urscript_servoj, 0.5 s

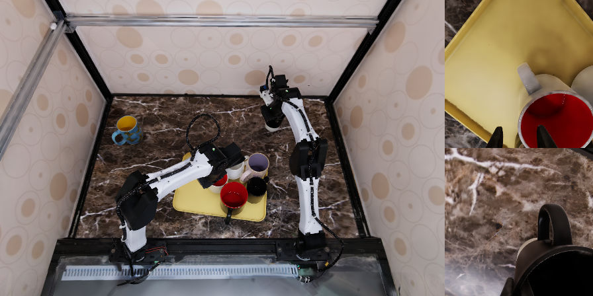R joints 9 143 140 -65 -2 -14, 560 -213 104, 35 10 -93, 38 -92 4, 7. L joints -52 108 89 -70 -13 -88, 249 50 114, 17 13 -98, 59 -81 -1, 30. Camera -105 20 997, 48 -2 -87, -1 -100 2
servoj([0.1513, 2.4987, 2.4350, -1.1379, -0.0411, -0.2378]) # right
rq_move(235) # right
servoj([-0.9020, 1.8906, 1.5459, -1.2242, -0.2194, -1.5293]) # left
rq_move(174) # left

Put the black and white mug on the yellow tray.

servoj([0.2785, 2.3876, 2.4429, -1.1687, 0.0245, -0.0795]) # right
rq_move(255) # right
servoj([-0.6884, 1.7445, 1.4418, -1.1745, -0.2401, -1.1966]) # left
rq_move(152) # left
